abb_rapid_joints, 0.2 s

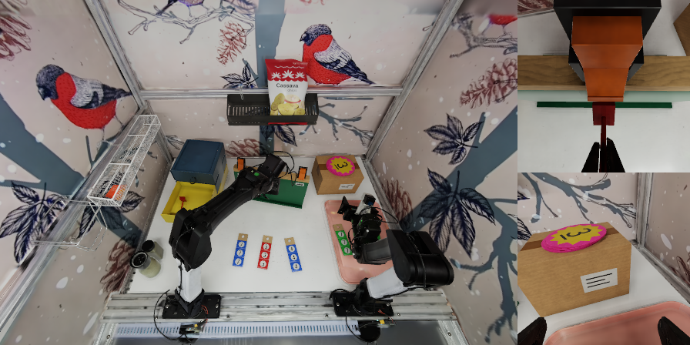R joints -4 89 11 70 8 6, 362 -353 127, 97 -20 -15, -22 -97 -10, 96. L joints -40 108 101 -49 -15 -23, 399 24 203, 57 -13 -81, -22 -98 1, 5. Camera -116 61 899, 64 0 -77, -1 -100 -1
T_ROB_R: MoveAbsJ [-3.7,88.7,10.8,70.1,8.2,6.3], vmax, fine, tool0;
T_ROB_R: g_MoveTo 95.6;
T_ROB_L: MoveAbsJ [-40.3,108.4,100.9,-48.6,-15.2,-23.0], vmax, fine, tool0;
T_ROB_L: g_MoveTo 4.8;

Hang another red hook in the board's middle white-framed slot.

T_ROB_L: MoveAbsJ [-39.8,109.5,102.4,-48.1,-15.4,-22.7], vmax, fine, tool0;
T_ROB_L: g_MoveTo 0.0;
